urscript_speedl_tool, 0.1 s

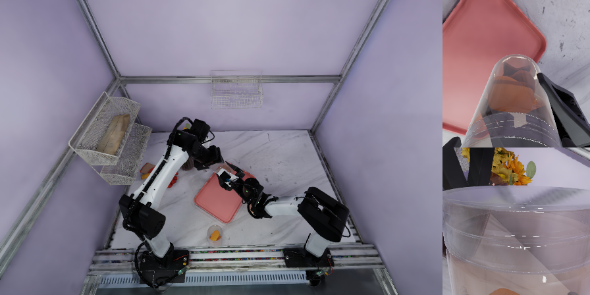R 6 708 448, -64 0 77, 66 -51 55, 64. L -27 648 438, 45 87 20, 88 -47 8, 66. Camera 899, 0 78 63, 100 0 0

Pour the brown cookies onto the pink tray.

speedl(in_tool([0.000, 0.000, 0.000, 0.00, 0.00, 0.00]), a=5) # right
rq_move(116) # right
speedl(in_tool([0.000, 0.000, 0.000, -0.01, 0.00, -1.81]), a=5) # left
rq_move(118) # left
